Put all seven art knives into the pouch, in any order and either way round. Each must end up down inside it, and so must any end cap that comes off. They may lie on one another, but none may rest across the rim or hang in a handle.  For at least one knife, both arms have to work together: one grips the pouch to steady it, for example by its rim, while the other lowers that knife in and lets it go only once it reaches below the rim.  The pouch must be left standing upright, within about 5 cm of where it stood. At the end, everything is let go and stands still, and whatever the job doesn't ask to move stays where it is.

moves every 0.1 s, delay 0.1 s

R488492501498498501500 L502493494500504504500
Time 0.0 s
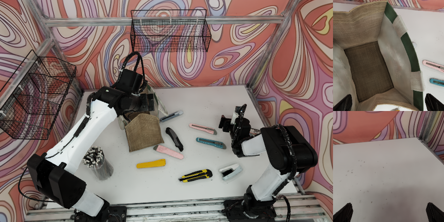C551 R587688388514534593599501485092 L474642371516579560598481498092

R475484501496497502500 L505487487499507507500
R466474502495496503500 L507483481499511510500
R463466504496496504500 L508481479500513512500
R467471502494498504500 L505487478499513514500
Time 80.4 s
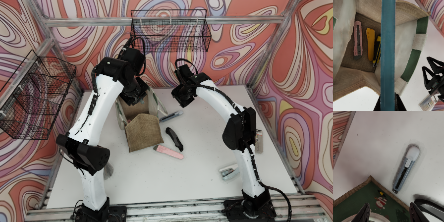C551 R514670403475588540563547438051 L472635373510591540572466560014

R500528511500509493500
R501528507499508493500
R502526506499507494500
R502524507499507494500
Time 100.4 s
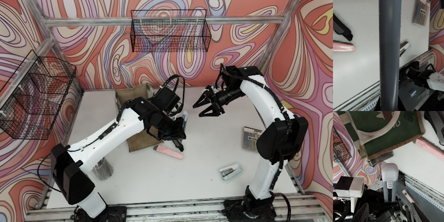C551 R533640361417553485555580477060 L517649336558581506581442488014

R528506518499508501500 L485488517502491504490
R527508520499508501500 L480489520502489506490
R530510524499509501500 L477487523502487508490
R533515529499511501500 L474487525502486508490
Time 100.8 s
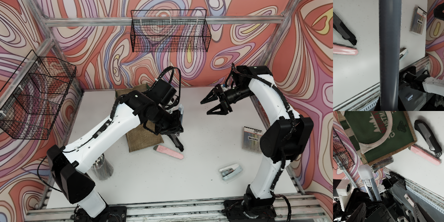C551 R541641366416553493553580472060 L514642340557581512582443493014

R533517532499511501500 L472491525501485510490
R531517532500511501500 L470493525500485510490
R531518533499511501500 L469495525500484510490
R532519534499512501500 L468498524499484510490
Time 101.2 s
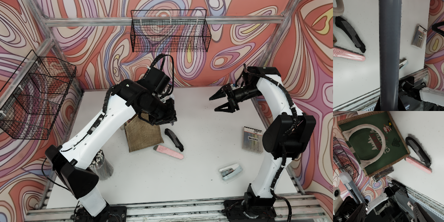C551 R552645374415553503549580465060 L507635347552583522584447503014

R532518534498512501500 L468499522499484510490
R522513526499508501500 L464501525498482510490
R511507517500504501500 L460503527497480510490
R503503510 L467505521497484509490
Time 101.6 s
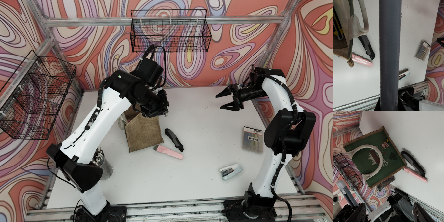C551 R560650382416553511545579458060 L498632354543585529586451516014

R501501507 L465508521497483509490
R501501506 L464509521496482509490
R501502506 L469508519497485508490
R501502505 L467508521497484508490
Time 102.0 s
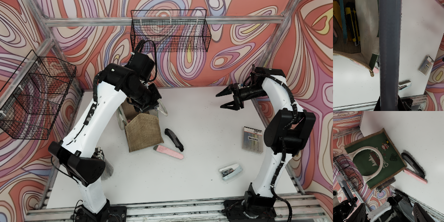C551 R561650383416553512544579458060 L489631361534588533584456532014

R500502503 L468510518497485507490
L468510518497484507490
L475510513498488506490
L480509511498490506490
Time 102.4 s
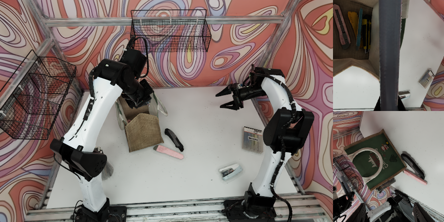C551 R561651384416553512544579458060 L480632366526590536580459544014

L482509510498491505490
L481509511498491505490
L481509511498492505490
L483508509498493505490
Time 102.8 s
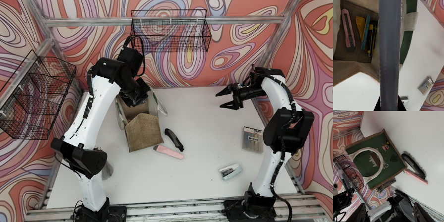C551 R561650384416553512544580458060 L476632368522590537577460551014

L485508508498494505490
L485508508498494505490
L485509508498494505490
L486508507498494505490
